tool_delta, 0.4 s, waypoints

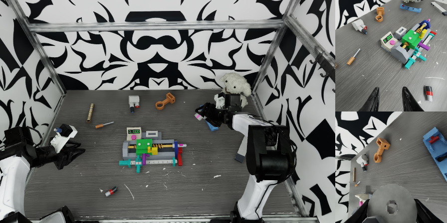R 163 739 601, -58 59 57, 68 73 -6, 62. L -333 664 374, 60 58 56, 67 1 -74, 30. Camera 861, 0 77 64, 100 0 0

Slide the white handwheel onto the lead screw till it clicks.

R439508435501505561486 L500500500500500500501
